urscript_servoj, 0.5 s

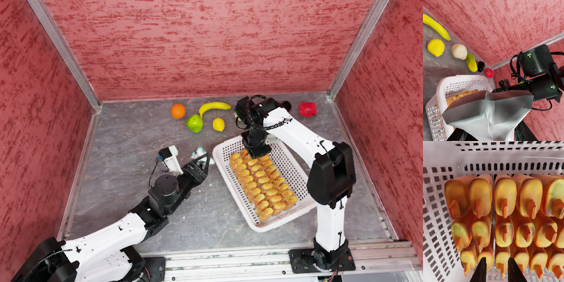R joints 29 116 105 -78 0 97, 343 -115 123, 2 0 -100, -93 -37 -2, 18. L joints -46 63 24 34 -12 -63, 276 62 223, 82 -57 -9, -21 -44 87, 41. Camera -107 44 890, 56 -1 -83, -5 -100 -2
servoj([0.5145, 2.0172, 1.8305, -1.3613, 0.0048, 1.6990]) # right
rq_move(204) # right
servoj([-0.8049, 1.0937, 0.4165, 0.5905, -0.2019, -1.0991]) # left
rq_move(140) # left

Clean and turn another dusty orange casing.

servoj([0.4925, 1.9838, 1.7246, -1.2893, 0.0043, 1.6887]) # right
rq_move(201) # right
rq_move(171) # left
